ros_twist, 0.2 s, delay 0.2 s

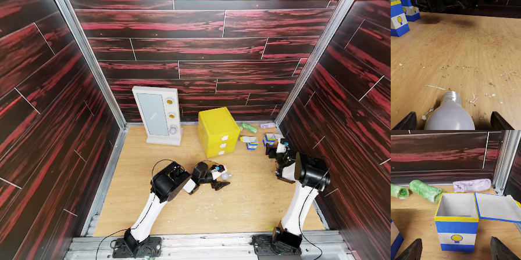R 513 -446 64, 99 2 -17, 1 -100 -3, 68. L 323 -123 17, 19 -94 -29, -98 -21 1, 76. Camera -76 60 882, 66 -2 -75, -2 -100 1

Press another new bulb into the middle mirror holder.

right_twist: {linear: {x: 0.000, y: 0.000, z: 0.000}, angular: {x: 0.00, y: 0.00, z: 0.00}}
right_gripper: {position: 0.068}
left_twist: {linear: {x: -0.001, y: 0.001, z: -0.005}, angular: {x: 0.02, y: 0.02, z: 0.00}}
left_gripper: {position: 0.076}
